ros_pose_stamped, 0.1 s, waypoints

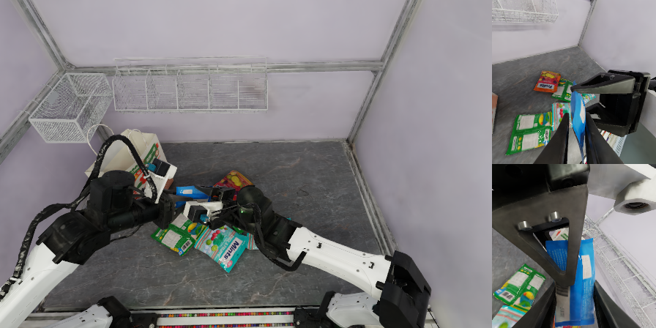R 248 63 318, 50 86 -10, 65 -29 70, 47. L 232 91 330, 55 -67 -49, -64 -72 27, 20. Camera -112 -59 881, 64 -1 -77, -2 -100 0
right_pose: {position: {x: 0.2478, y: 0.0632, z: 0.3179}, orientation: {x: -0.454, y: -0.588, z: -0.665, w: 0.086}}
right_gripper: {position: 0.0468}
left_pose: {position: {x: 0.2317, y: 0.0907, z: 0.3302}, orientation: {x: 0.829, y: -0.241, z: 0.416, w: 0.286}}
left_gripper: {position: 0.0205}

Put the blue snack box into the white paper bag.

right_pose: {position: {x: 0.2479, y: 0.0633, z: 0.3183}, orientation: {x: -0.459, y: -0.585, z: -0.663, w: 0.087}}
right_gripper: {position: 0.0444}
left_pose: {position: {x: 0.2317, y: 0.0908, z: 0.3322}, orientation: {x: 0.829, y: -0.241, z: 0.416, w: 0.286}}
left_gripper: {position: 0.0192}
